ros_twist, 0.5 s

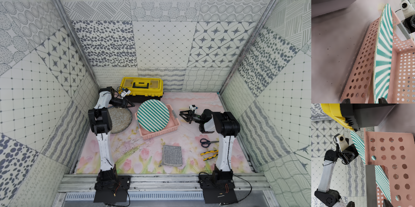R 437 -144 82, 38 93 -2, -4 0 -100, 30. L 482 229 124, 10 -85 -51, -54 -48 69, 26. Camera -117 60 882, 63 -1 -77, -1 -100 1

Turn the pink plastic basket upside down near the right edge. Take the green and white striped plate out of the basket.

right_twist: {linear: {x: 0.000, y: 0.001, z: -0.001}, angular: {x: 0.00, y: 0.00, z: 0.00}}
right_gripper: {position: 0.030}
left_twist: {linear: {x: 0.000, y: 0.000, z: 0.001}, angular: {x: 0.00, y: 0.00, z: 0.00}}
left_gripper: {position: 0.026}
